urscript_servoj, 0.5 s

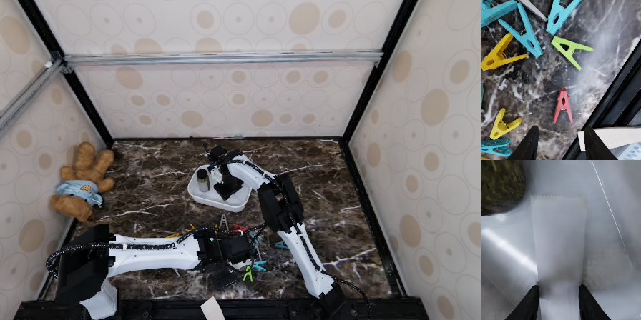R joints 35 144 123 -63 -1 -8, 420 -13 18, 8 9 -99, 67 -74 -1, 41. L joints -73 101 66 -49 -1 -5, 100 -13 66, 4 -11 -99, -92 -38 0, 44. Camera -123 -63 883, 64 0 -77, -1 -100 0
servoj([0.6031, 2.5056, 2.1446, -1.0913, -0.0217, -0.1347]) # right
rq_move(143) # right
servoj([-1.2823, 1.7559, 1.1594, -0.8592, -0.0131, -0.0958]) # left
rq_move(133) # left

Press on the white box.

servoj([0.5985, 2.4788, 2.1165, -1.0663, -0.0130, -0.1287]) # right
rq_move(102) # right
servoj([-1.2823, 1.7559, 1.1595, -0.8582, -0.0131, -0.0958]) # left
rq_move(135) # left
